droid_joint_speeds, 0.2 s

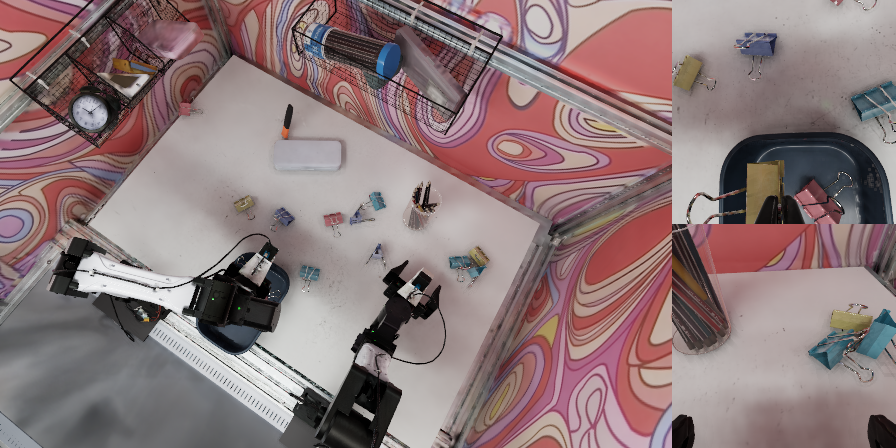R joints 3 98 24 53 10 3, 408 -309 72, 93 -12 -34, -13 -99 1, 94. L joints -71 100 85 -73 -35 -64, 197 30 153, 54 18 -82, -3 -97 -23, 2. Camera 156 -215 1037, 26 16 -95, 53 -85 0

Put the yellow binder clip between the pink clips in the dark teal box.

[0.00, 0.00, 0.00, 0.00, 0.00, 0.00, 0.00, -0.03, 0.07, -0.46, 0.48, -0.02, 0.00, 1.00]
